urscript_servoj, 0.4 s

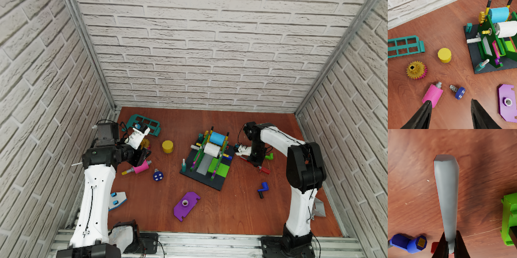R joints 15 120 88 -67 9 -44, 352 -238 41, -11 -20 -97, 86 -50 0, 9. L joints 10 64 65 -56 27 33, 286 274 249, 58 -37 -73, -53 -85 0, 49. Camera -111 93 905, 61 -2 -79, 2 -100 4
servoj([0.2645, 2.0927, 1.5440, -1.1671, 0.1647, -0.7700]) # right
rq_move(229) # right
servoj([0.1711, 1.1097, 1.1262, -0.9698, 0.4758, 0.5729]) # left
rq_move(120) # left

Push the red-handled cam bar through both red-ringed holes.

servoj([0.2570, 2.1229, 1.5284, -1.1548, 0.1695, -0.7795]) # right
rq_move(255) # right
rq_move(119) # left
